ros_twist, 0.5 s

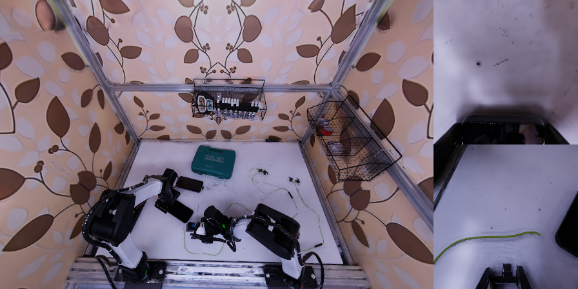R 146 105 13, -9 80 -59, 99 11 0, 18. L 287 246 15, 3 5 -100, 88 -48 0, 71. Camera -58 -25 896, 65 3 -76, 3 -100 -2

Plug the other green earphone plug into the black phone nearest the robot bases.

right_twist: {linear: {x: 0.050, y: -0.004, z: 0.040}, angular: {x: 0.05, y: -0.01, z: -0.45}}
right_gripper: {position: 0.000}
left_twist: {linear: {x: 0.000, y: 0.000, z: 0.000}, angular: {x: 0.00, y: 0.00, z: 0.00}}
left_gripper: {position: 0.031}
